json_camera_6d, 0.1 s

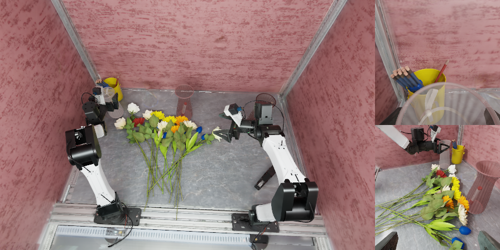R 135 -5 856, -90 -9 43, 33 -78 53, 92. L -427 -163 1078, 9 -80 59, 100 9 -3, 91. Camera 988, 1 -54 -84
{"right": {"position": [0.135, -0.005, 0.856], "rotation": [-0.291, -0.623, -0.727, 0.335, -0.778, 0.532], "gripper": 0.092}, "left": {"position": [-0.427, -0.163, 1.078], "rotation": [0.024, -0.589, -0.808, 0.996, 0.085, -0.033], "gripper": 0.091}}

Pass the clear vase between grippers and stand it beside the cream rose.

{"right": {"position": [0.135, -0.005, 0.856], "rotation": [-0.291, -0.623, -0.727, 0.335, -0.778, 0.532], "gripper": 0.092}, "left": {"position": [-0.425, -0.153, 1.077], "rotation": [0.018, -0.605, -0.796, 0.994, 0.093, -0.049], "gripper": 0.092}}
